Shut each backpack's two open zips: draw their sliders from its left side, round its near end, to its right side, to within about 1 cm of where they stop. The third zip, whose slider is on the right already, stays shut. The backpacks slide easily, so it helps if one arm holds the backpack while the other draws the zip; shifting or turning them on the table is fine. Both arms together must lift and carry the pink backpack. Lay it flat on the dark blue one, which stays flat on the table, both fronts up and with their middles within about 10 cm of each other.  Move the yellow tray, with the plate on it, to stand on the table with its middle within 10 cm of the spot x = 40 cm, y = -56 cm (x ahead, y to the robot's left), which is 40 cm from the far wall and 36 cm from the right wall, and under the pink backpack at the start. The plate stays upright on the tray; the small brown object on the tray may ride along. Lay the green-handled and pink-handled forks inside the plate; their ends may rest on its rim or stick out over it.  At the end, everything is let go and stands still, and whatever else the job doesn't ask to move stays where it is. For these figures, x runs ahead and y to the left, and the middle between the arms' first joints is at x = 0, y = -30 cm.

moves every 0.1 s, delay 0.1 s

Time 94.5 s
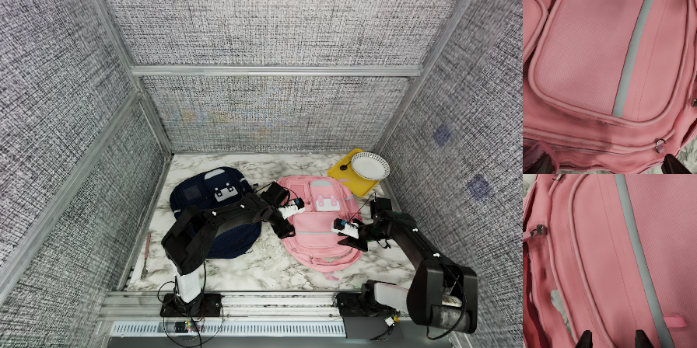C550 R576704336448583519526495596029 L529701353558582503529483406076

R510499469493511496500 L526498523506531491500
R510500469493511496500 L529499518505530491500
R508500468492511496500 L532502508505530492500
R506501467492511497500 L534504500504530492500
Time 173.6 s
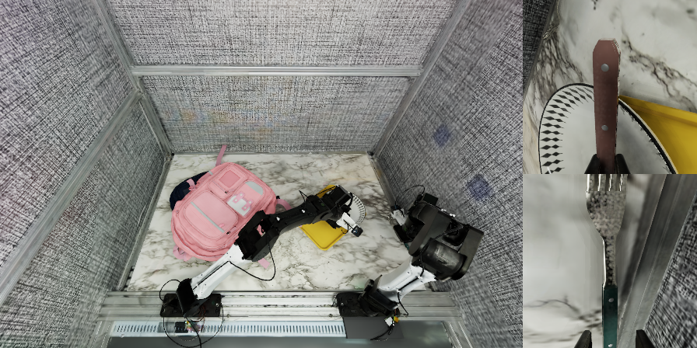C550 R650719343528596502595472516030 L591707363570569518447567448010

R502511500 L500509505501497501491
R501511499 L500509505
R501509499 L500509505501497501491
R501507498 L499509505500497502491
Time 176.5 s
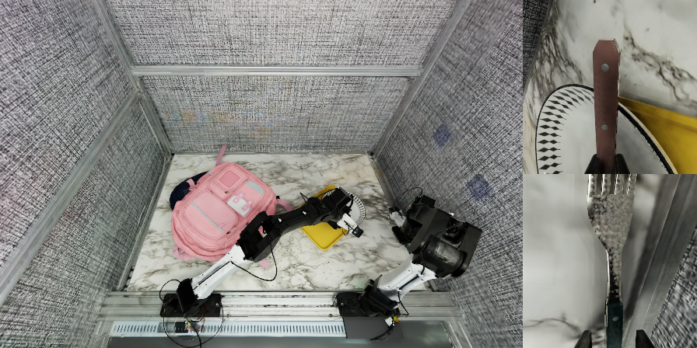C550 R650722343529596502595471515013 L592709363570569520448568448012

R500502499500501500488 L500500500499500500514
R500501499500500500491 L505493503502500497500
R500501499500500500491 L505494502502501498500
R499501499500500500491 L505494502502501498500
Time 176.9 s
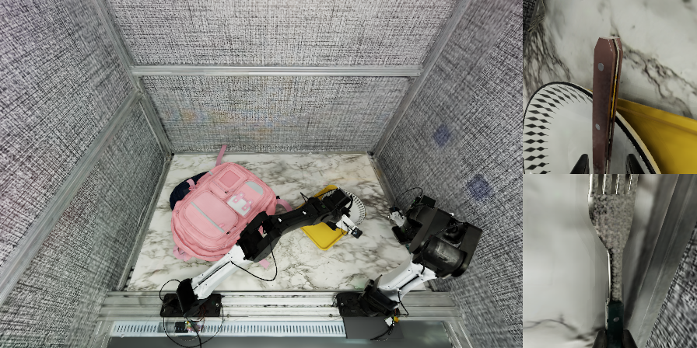C550 R650722343529596502595471515010 L591711363568571519447565446026

L504494503502501498500
L504494502502501497500
R499480499 L493482499502501497500
R499458499 L480471495502501497500
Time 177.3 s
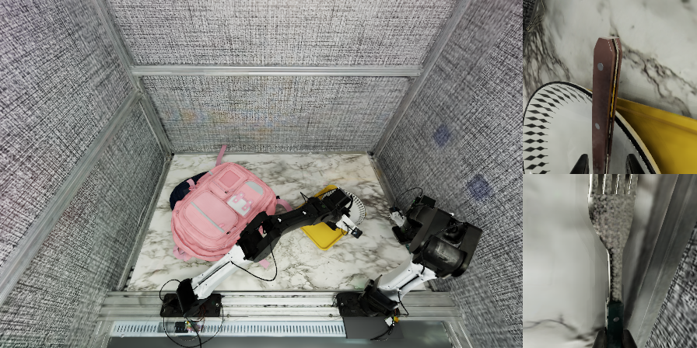C550 R650722343529596502595471515010 L591711363568571519447565446026

R492441504 L468459491
R486427512 L462448489
R473444516500499498491 L467441491501497498500
R461466515497497500491 L469440492500492498500
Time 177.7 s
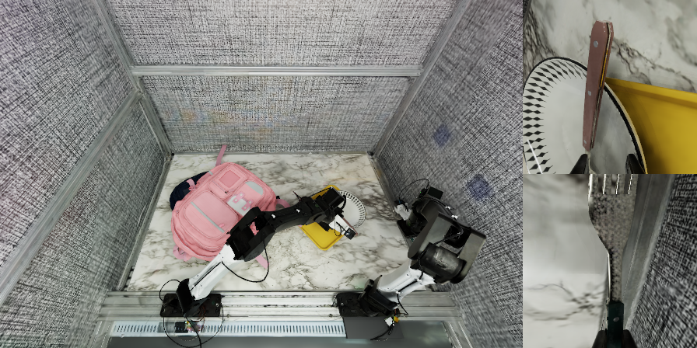C550 R649706347530595505594469515010 L579705359565573518445563445026

R455485511494496501491 L469442494499487499500
R458490511493496499491 L463451494498484501500
R462489516494495497491 L458458494497482503500
R465490519495494496491 L455463494496481504500
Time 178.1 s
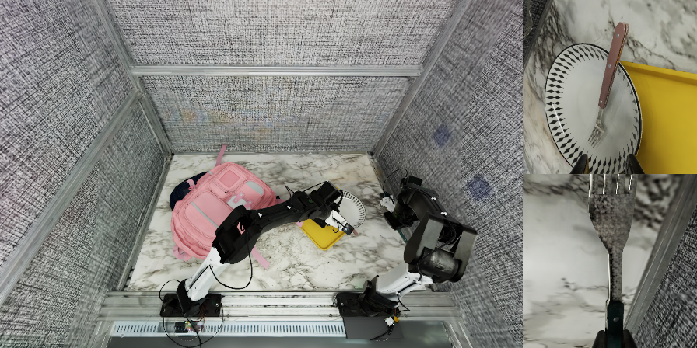C550 R633705352529596501593472525010 L570691357562575524451561438026

R465493519494493496491 L452469496496481504500
R465494518494493495491 L449474497496481504500
R465493518494493495491 L447478497496481504500
R465492518494493495491 L446480499497480504500
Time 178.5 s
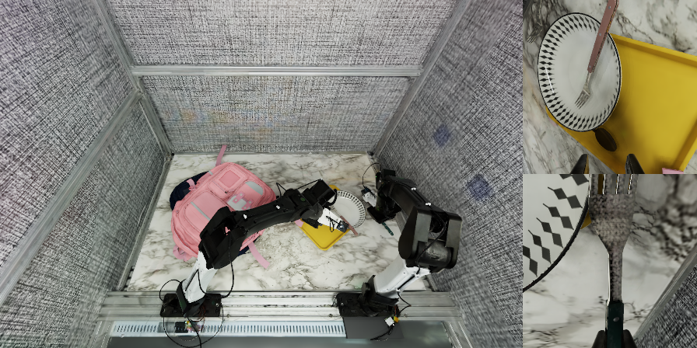C550 R619706360532595497588472538010 L556686355551581529458554427026

R466492518494493495491 L445481501497480504500
R465492518493492495491 L445482500497480503500
R465493517493492495491 L445483500497480503500
R464492516493492495491 L445484499497481504500
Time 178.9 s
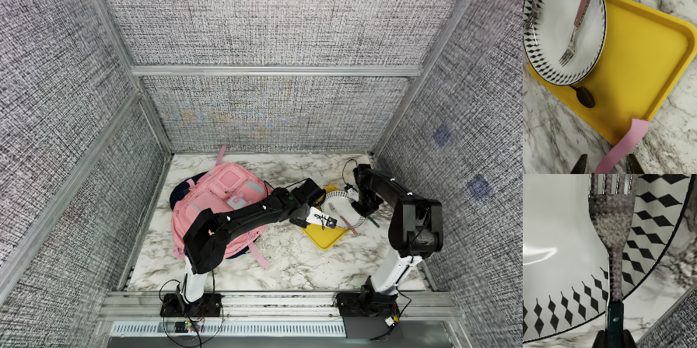C550 R609707366534594495583472548010 L543684354543584533467548419026

R465492515493492495491 L445484499497481504500
R478497508494495496491 L444485498497481504500
R492501500496498497491 L443487497497481504500
R503505494497500497491 L443487496497481505500
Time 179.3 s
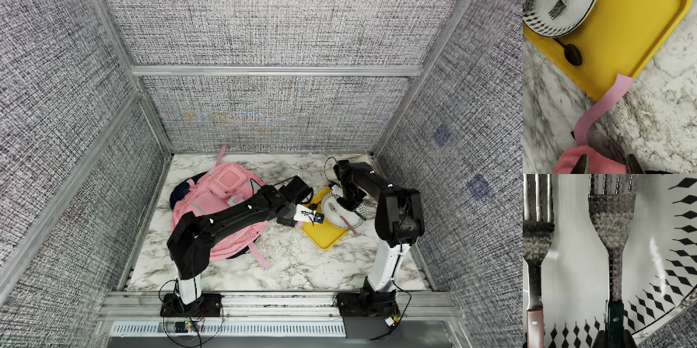C550 R599709371537593494579473556010 L528681354533588535479543412026

R506504494498500497491 L444488496499486503500
R506506496 L444488495500490502500
R505505499 L444489495501494501500
R504504500 L447487495502497500500
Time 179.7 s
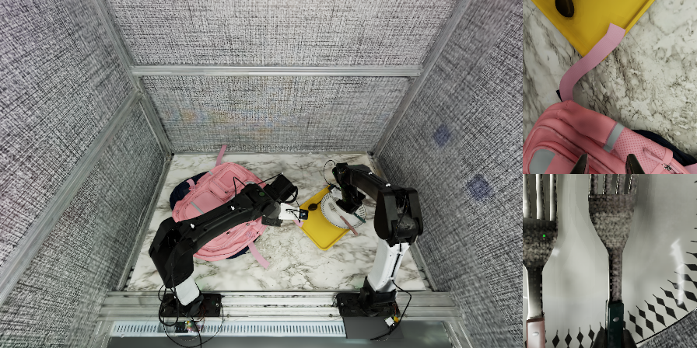C550 R600711370537592492579473555010 L512680353525590536489540409026

R503503500 L450488495
R503502501 L451490493
R502501502 L453491492501503499500
R502500502 L453491491501503499500
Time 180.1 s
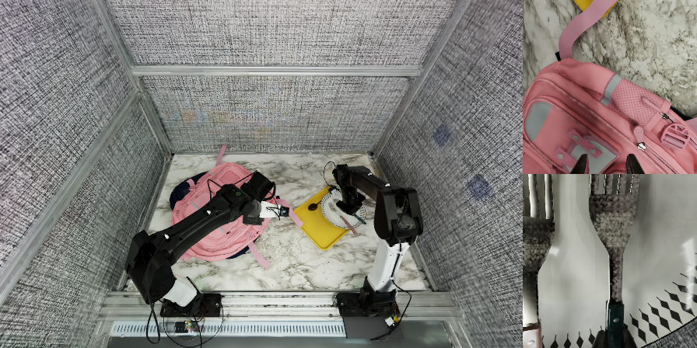C550 R600712369538592491579473555010 L496677353523589538492541409026

R502500502 L457492490501504499500
R502499502 L470494490501504499500
R502499503 L476495490501504499500
R501499503 L479497491500504499500
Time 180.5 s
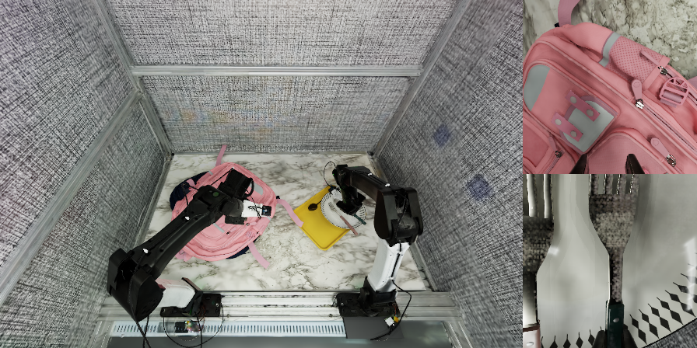C550 R601712369538592491579473555010 L484675353524589539492542410026

R501499502 L478498492500503499500
R500498502 L480497492501503499500
R500498502 L485497491501504499500
R500498502 L488497491501503499500
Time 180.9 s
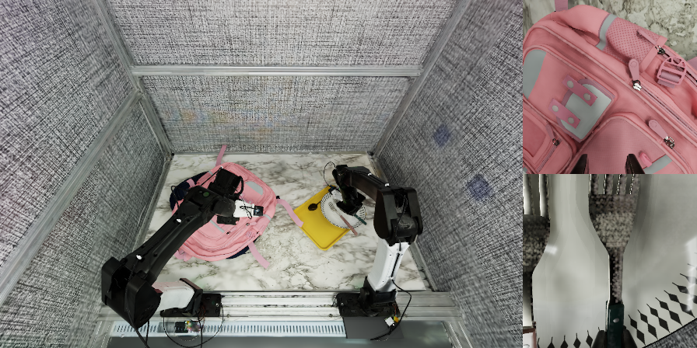C550 R601713369539592491578472556010 L478675352524589538491541409026

R500498502 L489497492
R499498502 L489498492
R499498502 L489498493
R499498502 L490498493
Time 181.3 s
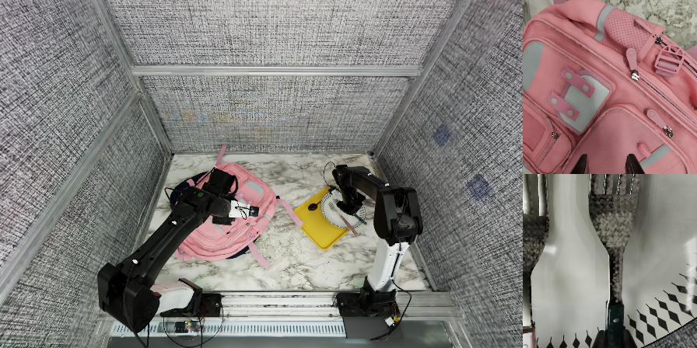C550 R601713369539592491578472556010 L475674352525589538491541409026

R500498502 L493498493
L496498492
L498498493
L498499493
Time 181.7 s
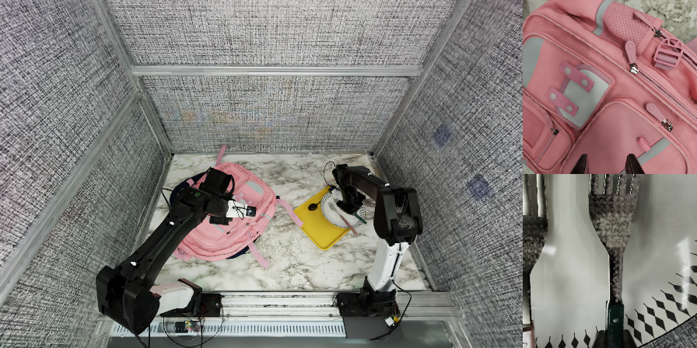C550 R601712370539592492578472556010 L474674352525589538490541409026

L498499494
L498498494
L498498495
L499498497
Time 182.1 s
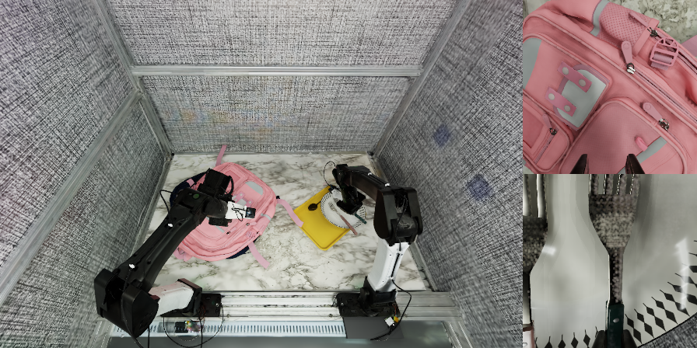C550 R601712370539592492578472556010 L473674351526589539490542410026

hold
hold
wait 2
R499501499500500501515
R499501499500500501515
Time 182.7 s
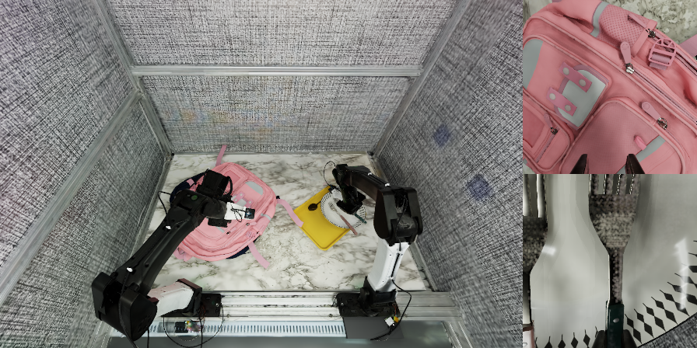C550 R601712370539592492578472556011 L473673350526588539490542410026

R499501499500500501513
R499500498
R499500497
R499500497
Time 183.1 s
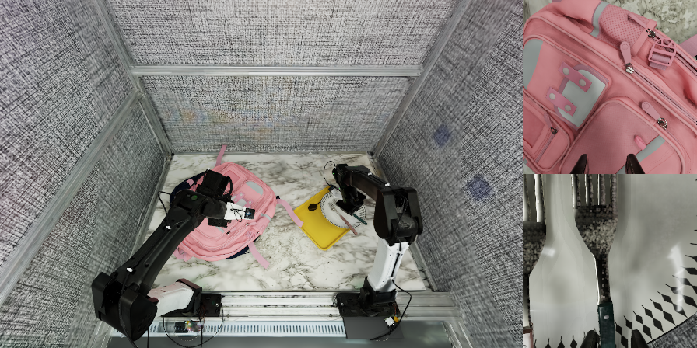C550 R601712371539592493578471556023 L473673350526588539490542410026

R500500497
R500500497
R501481496503501507500
R501461496507503514500
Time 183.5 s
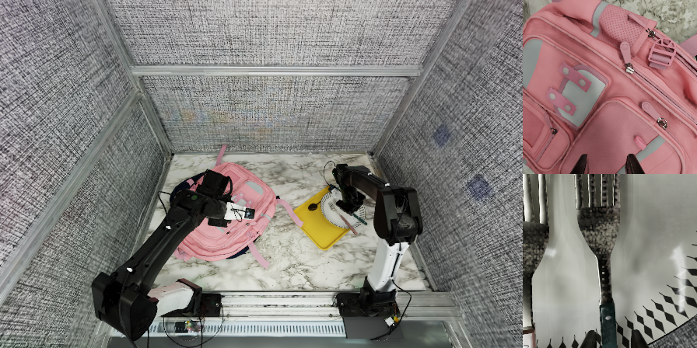C550 R601711370536593493579474555023 L473673350526588539490542410026

R507446487511504519500
R511437481514504522500
R513442471514503523500
R513453463511501524500
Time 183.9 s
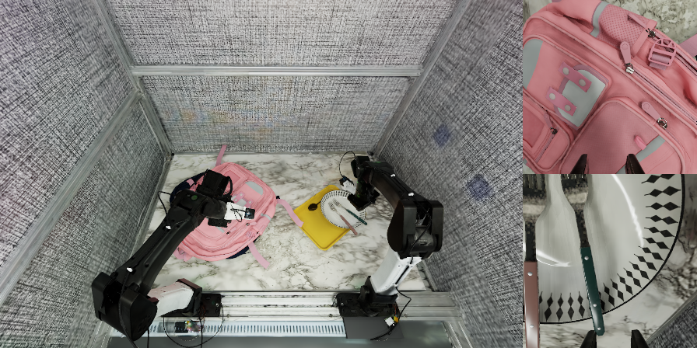C550 R606694367520598506587480545023 L473673350526588539490542410026

R512462458509500525500
R511464459509499526500
R502476472507497519500
R492487485504495512500
